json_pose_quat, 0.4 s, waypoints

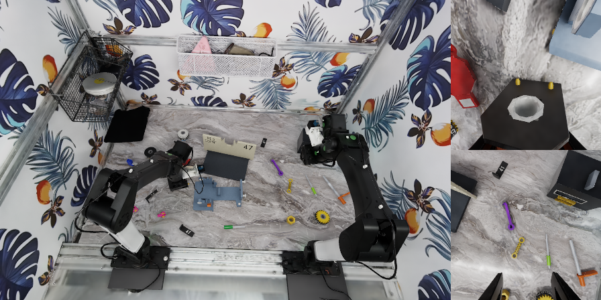R 330 -291 219, 42 8 -91, 18 -98 0, 49. L 303 213 45, 24 8 -97, -92 -31 -26, 55. Camera -144 17 936, 56 0 -83, 3 -100 2
{"right": {"position": [0.330, -0.291, 0.219], "rotation": [0.021, -0.972, -0.086, -0.217], "gripper": 0.049}, "left": {"position": [0.303, 0.213, 0.045], "rotation": [0.103, -0.806, 0.578, -0.078], "gripper": 0.055}}

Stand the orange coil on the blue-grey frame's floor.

{"right": {"gripper": 0.050}, "left": {"position": [0.294, 0.215, 0.067], "rotation": [0.099, -0.805, 0.582, -0.061], "gripper": 0.036}}
